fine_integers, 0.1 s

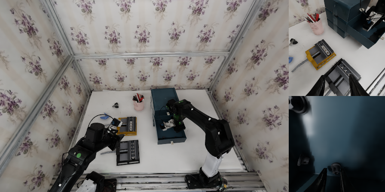R 287 -192 96, -7 -9 -99, 99 9 -8, 24. L 207 165 241, 60 -50 -62, -65 -76 0, 39. Camera -114 34 904, 66 -2 -75, -5 -100 -2
28702,-19246,9630,21012,23157,-1733,2352,20725,16518,24064,24291,-8917,11816,3949

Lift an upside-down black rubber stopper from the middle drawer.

29121,-18658,9947,21059,23211,-1233,2376,20719,16521,24056,24281,-8916,11835,3990
